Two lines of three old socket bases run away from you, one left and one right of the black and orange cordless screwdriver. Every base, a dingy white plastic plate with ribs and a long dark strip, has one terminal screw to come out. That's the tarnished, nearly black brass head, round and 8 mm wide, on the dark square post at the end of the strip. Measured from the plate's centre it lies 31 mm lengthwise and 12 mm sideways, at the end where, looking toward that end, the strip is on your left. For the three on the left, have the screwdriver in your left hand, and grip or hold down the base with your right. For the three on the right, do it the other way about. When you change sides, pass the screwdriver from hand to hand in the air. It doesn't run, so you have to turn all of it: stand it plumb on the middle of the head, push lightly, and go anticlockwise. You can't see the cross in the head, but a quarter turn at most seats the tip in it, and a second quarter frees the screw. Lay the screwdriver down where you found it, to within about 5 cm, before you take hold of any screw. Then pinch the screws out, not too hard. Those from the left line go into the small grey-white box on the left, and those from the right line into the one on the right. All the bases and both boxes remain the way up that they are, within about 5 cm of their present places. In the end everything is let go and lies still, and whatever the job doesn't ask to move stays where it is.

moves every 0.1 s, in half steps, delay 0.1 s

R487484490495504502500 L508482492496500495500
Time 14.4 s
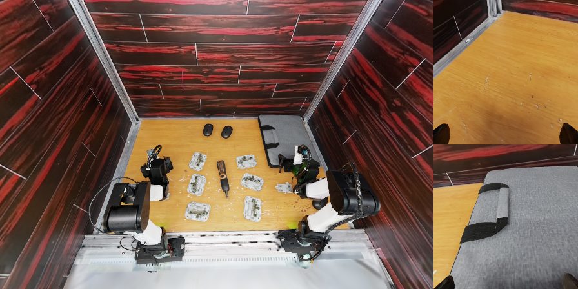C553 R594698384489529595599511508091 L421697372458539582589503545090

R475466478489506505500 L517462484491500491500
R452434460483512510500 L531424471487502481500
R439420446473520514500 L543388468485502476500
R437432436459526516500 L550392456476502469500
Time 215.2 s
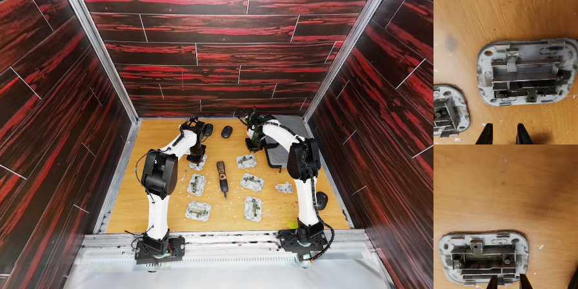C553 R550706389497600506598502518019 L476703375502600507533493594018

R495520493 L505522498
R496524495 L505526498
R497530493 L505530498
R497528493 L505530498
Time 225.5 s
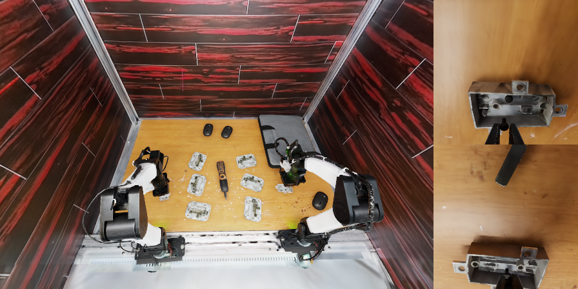C553 R589713343499600500599501512007 L436710335499600501476499597006

R499510503 L500510504
R500508500 L500510500
R500508500496500500514 L500510500496502500513
R501508497496500500513 L499510498496502500513
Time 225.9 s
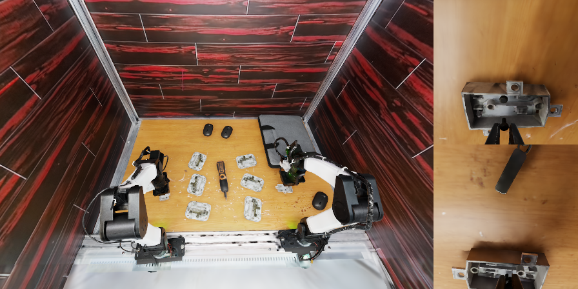C553 R589713343499600501599501512012 L436710336499600502476498597010

R499506498497500499507 L499508498496502500508
L500504500
hold
hold
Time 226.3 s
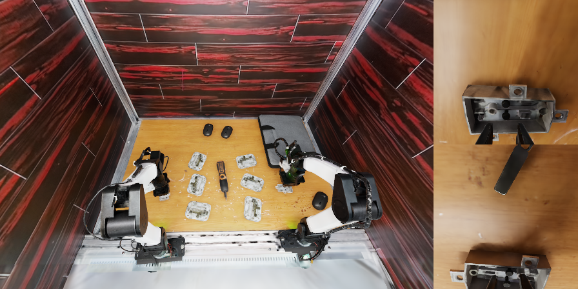C553 R589714343499600500599501512019 L436711335499600500476500597018

R502486499 L499484503
R502470499 L501466502
R493462494500496500500 L510462509500504500500
R485454491503490501500 L522462514503508501500
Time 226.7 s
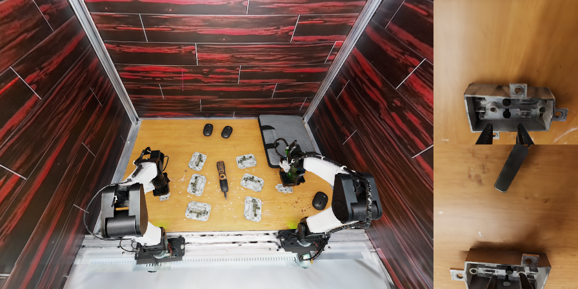C553 R589713343499600499599501512019 L436709336499600500476500597018

R471452478505482502500 L543468523503516501500
R456452465505474502500 L561472530503522501500
R445456454506470504500 L570474539504526500500
R443464446504468505500 L573480542502524499500
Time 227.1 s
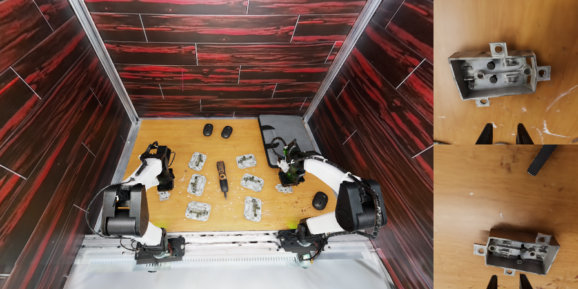C553 R583706340498600503597501524019 L445705341500600502489497599018

R448474442502470504500 L567484538502522499500
R449486439499470503500 L570488539502524499500
R447494440499470503500 L572490540502524499500
R447498440502472504500 L575492541503526501500
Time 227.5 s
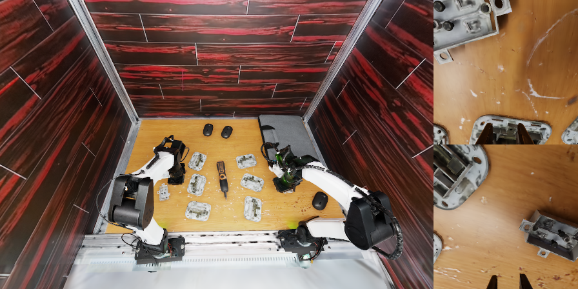C553 R574704332496600503590502543019 L457704348500600504505496600018

R443498440502470505500 L570492539503524501500
R438498440505470507500 L561492534503524501500
R444498448505474507500 L548492529503520501500
R444500448505474507500 L536494523503516501500
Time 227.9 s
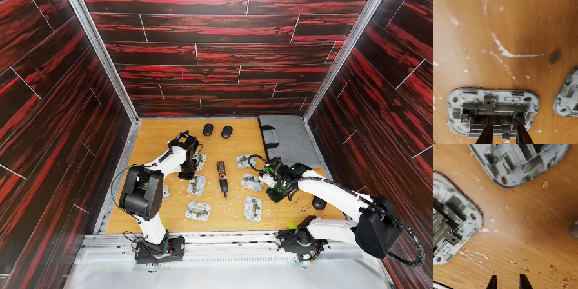C553 R564705321494600503579503561019 L469704354501600506518494598018

R441500450505474507500 L530494519501514502500
R442500453508476508500 L524496516501512502500
R445500459508480508500 L516508511500508500500
R452500466508484508500 L506518504
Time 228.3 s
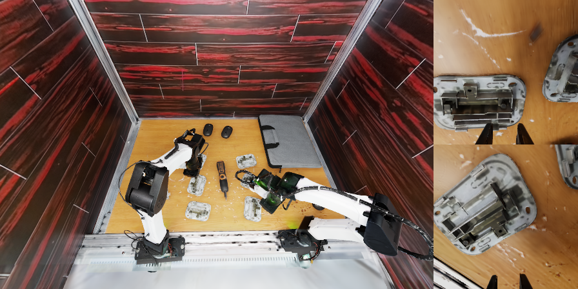C553 R555705313492600502567504574019 L473704357502600506523494597018

R460498474507486506500 L502522504
R467500480506490504500 L501518502
R472502486506492504500 L500514500
R476500491506494504500 L500508500
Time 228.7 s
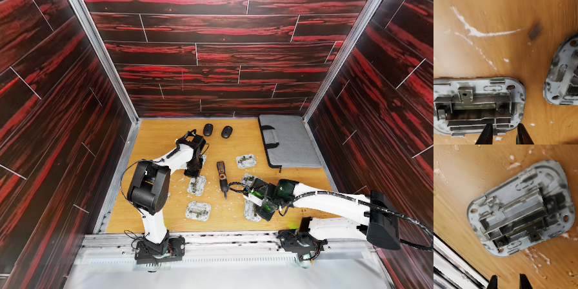C553 R550706307490599502559505580019 L473706357502600506524494597018

R485498500508474503500 L500506500
R491496504511452500500 L499506498
R494496507513432499500 L500506496
R494496507514420498500 L500506496
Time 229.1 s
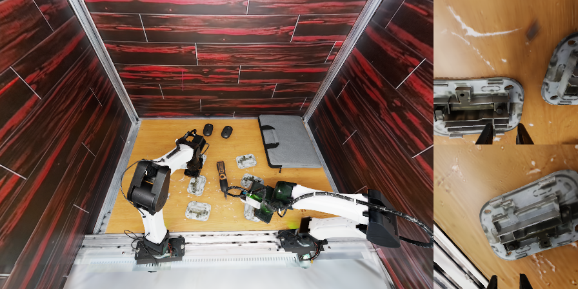C553 R548706307489599502545503589019 L473707357502600506524493597018

R494502507513438499500 L499504498
R494508507509460500500
R496512506507478501500
R497516503507488501500
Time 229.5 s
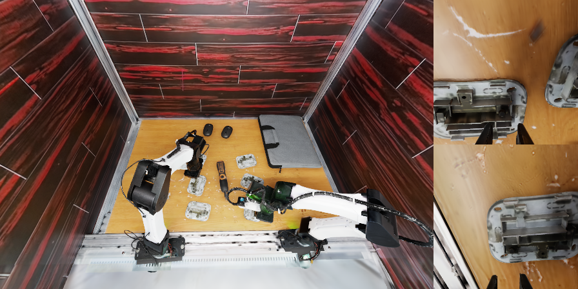C553 R548707307489599502522500597019 L473707357502600506524494597018

R497518503505494502500
R495514504505496502500
R493508505505496502500
R493502505
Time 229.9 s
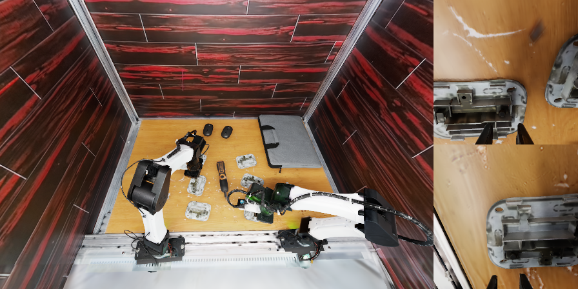C553 R548710307489599502521500598019 L473707357502600506525494597018

R495500504
R497500503
hold
hold
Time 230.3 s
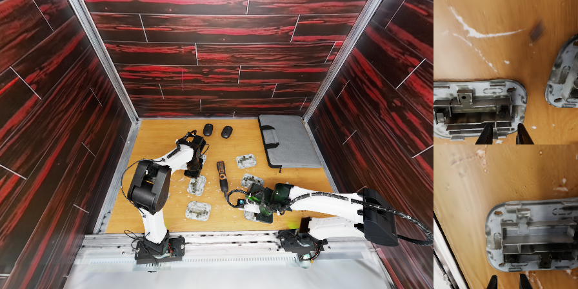C553 R548710308488599504520499598019 L473707357502600506525494597018

hold
hold
hold
R503506503498500495500 L494500501
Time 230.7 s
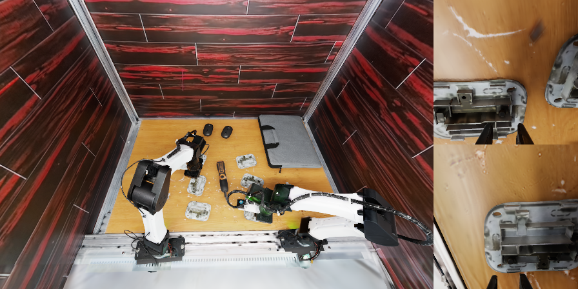C553 R548710308488599504519498598019 L473707357502600506525494597018

R505514507496498491500 L487500499
R503520507494500487500 L489506500499500503500
R501518506494500487500 L493512499496500502500
R494508507497502493500 L495512498
R491500509498502496500 L495516498495500502500
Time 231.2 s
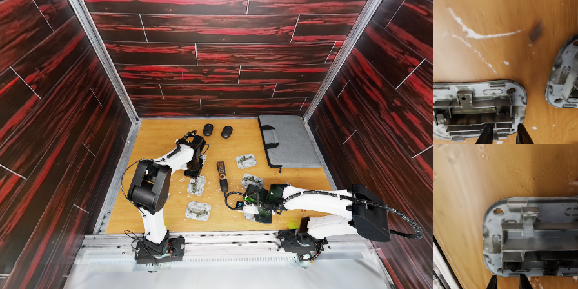C553 R550715307497600500517500599019 L473708357501600505526495597018

R487498510499502498500 L495516498495498502500
R487496510 L496514500
R489498509499502498500 L496512502
R489496509 L497510503496498502500
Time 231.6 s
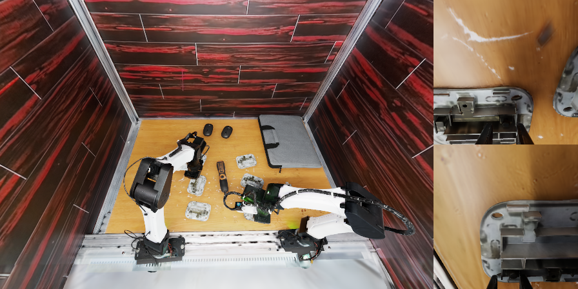C553 R549715308499600500517500599019 L473710356500600502526498597018

R491496509 L497510503
R492496508 L499510503
R492496508 L497502503
R492496508 L498498505
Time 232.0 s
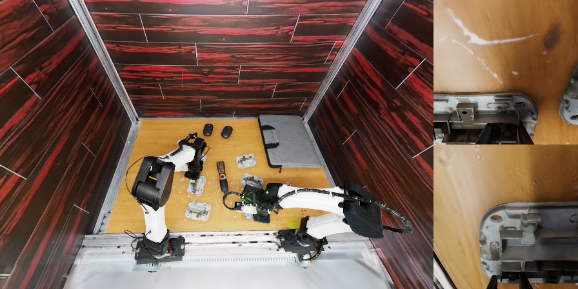C553 R549715308499600500517500599019 L473712356500600500526500597018

R492494508 L500498504
R492494506 L498498505
R495496504 L498498505
R496496502 L500498504
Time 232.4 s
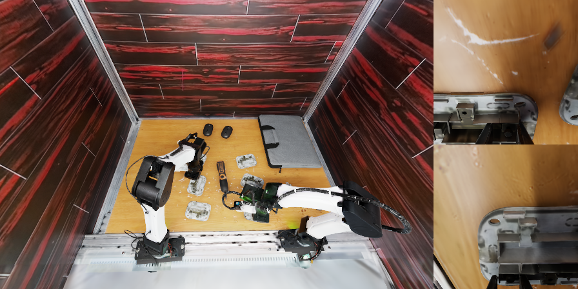C553 R548715309499600500518500598019 L473712356500600500526500597018

R500498500 L500498504
L500498504
L500498504
hold
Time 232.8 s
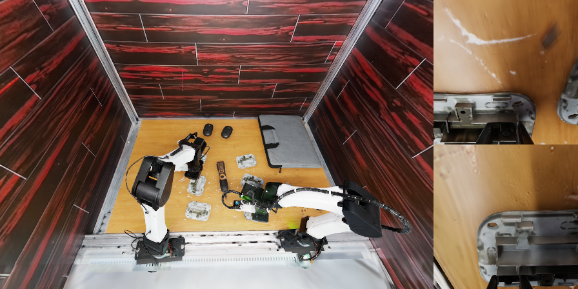C553 R548715309498600500518500598019 L473712357500600501526499597018

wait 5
R500502500 L499502498
hold
R498502501498500501488 L499502498500500500488
R498502501498500501488 L499502498500500500488
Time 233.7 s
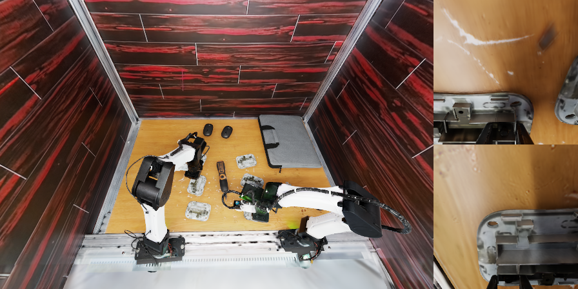C553 R548715309498600500518500598012 L473712357500600501525499597012

L499502498500500500495
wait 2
L498502496
R497500499500498500508 L498502496
L498502496
R496496500 L499498498
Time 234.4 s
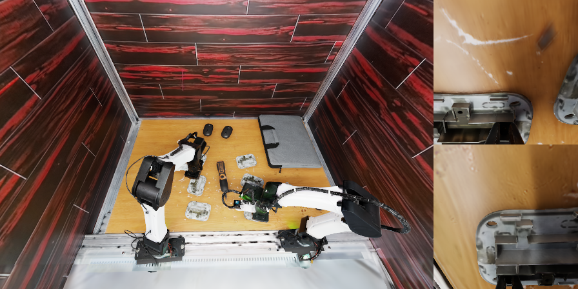C553 R548715309499600500518500598007 L473712357500600501525499597006

R496494502 L500494500
R496486502 L500488500
R498480501 L500480500
R501474497 L500470500
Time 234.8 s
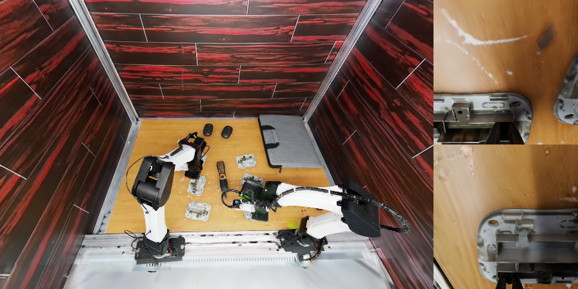C553 R547714310498600500518500598007 L473712357500600501525499597006

R505470496 L500462500
R518468505499510498500 L494454501500498500500
R531468515500518500500 L487452495500496500500
R550466530500532500500 L470448487502490499500
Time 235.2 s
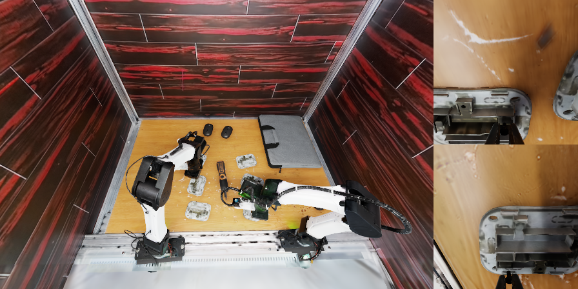C553 R548710311498600500521500598007 L472710356499600499524501597006

R563466540499542498500 L459442481504486498500
R551476526499532498500 L469448483504488498500
R548484525499532498500 L457456471502484499500
R551490526497534499500 L445466459500480500500
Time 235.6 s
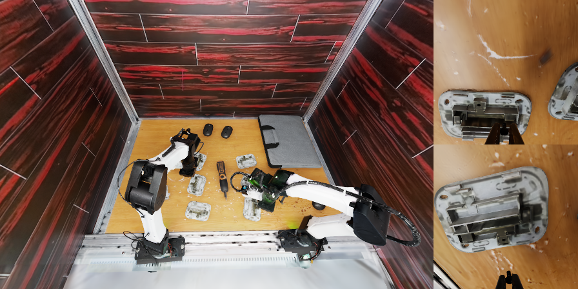C553 R556707317499600501539500592007 L466704356500600501517499598006

R546492526497532499500 L445470461498482501500
R548494525500534500500 L439474461500478500500
R547496523500532500500 L438480464502478499500
R545496524500532500500 L438488459500478500500
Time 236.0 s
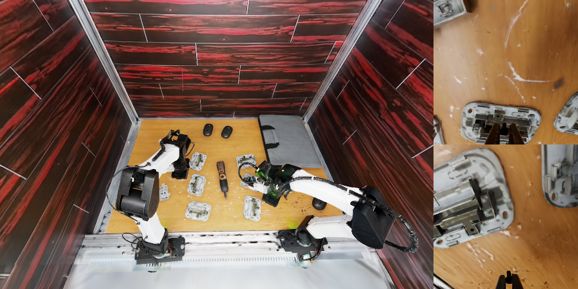C553 R563706324499600501556500583007 L455702349499600499505501600006

R548498525497534499500 L436490463503476501500
R548500525497534499500 L435492465504476500500
R545500524497532499500 L435496465504476500500
R551500532497538499500 L433496468506478499500
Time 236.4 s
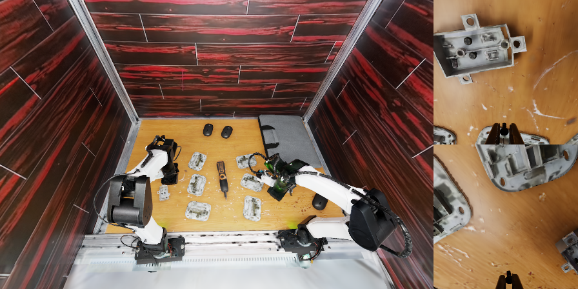C553 R571706329499600501572500570007 L443703342499600497489503599006

R555498541498542501500 L436494474507480501500
R557496545498546501500 L449494479507484501500
R551496541500540500500 L464492488507492501500
R539498533500532500500 L477492493507498501500
